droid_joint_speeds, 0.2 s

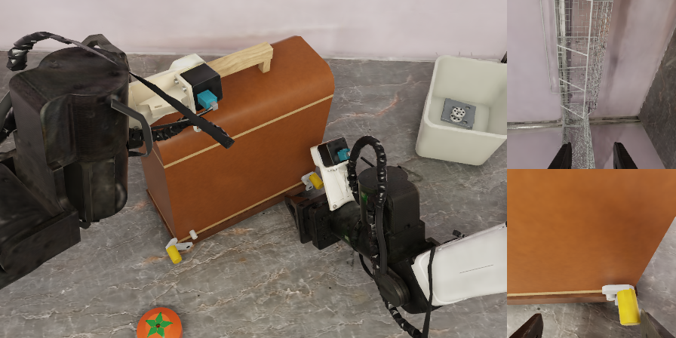R joints 23 103 31 43 -6 0, 382 -119 56, 76 44 -47, 48 -88 -5, 71. L joints -44 74 59 3 -52 76, 363 137 335, 98 14 -14, -13 -9 -99, 30. Camera -29 0 681, 59 -4 -81, -2 -100 4

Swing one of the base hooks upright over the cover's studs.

[0.13, -0.54, -0.36, -0.06, 0.14, -0.02, 0.24, 0.00, 0.00, 0.00, 0.00, 0.00, 0.00, 0.67]
